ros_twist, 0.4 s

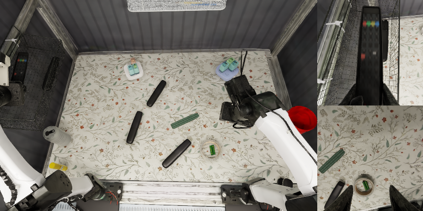R 275 -237 180, 28 -6 -96, -25 -97 -1, 55. L 289 488 385, 65 27 -71, 11 -96 -26, 35. Camera -1 -3 868, 42 7 -90, 2 -100 -6

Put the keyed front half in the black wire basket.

right_twist: {linear: {x: 0.001, y: -0.001, z: 0.000}, angular: {x: 0.01, y: 0.01, z: 0.00}}
right_gripper: {position: 0.056}
left_twist: {linear: {x: 0.001, y: 0.000, z: -0.043}, angular: {x: 0.00, y: 0.00, z: -0.01}}
left_gripper: {position: 0.000}
